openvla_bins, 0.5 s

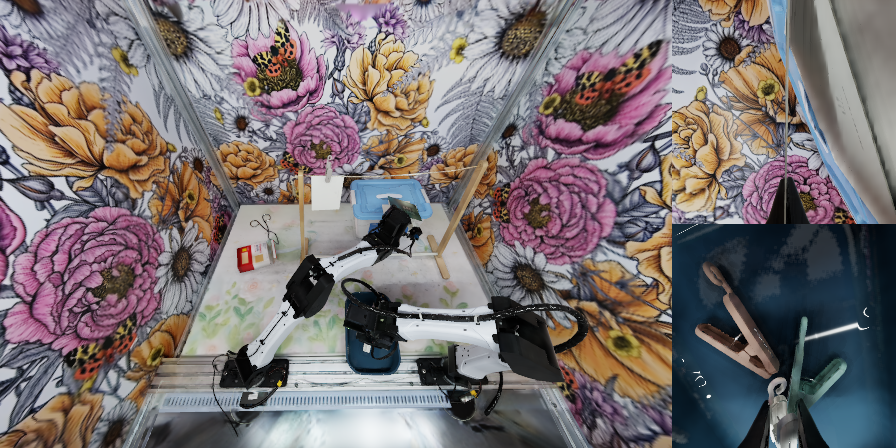R 112 374 688, -5 58 81, 95 28 -14, 19. L 223 -63 795, 26 -65 71, -39 61 70, 2. Camera 795, 0 -65 -76

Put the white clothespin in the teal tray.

128 128 128 128 128 128 41 128 128 128 128 128 128 0
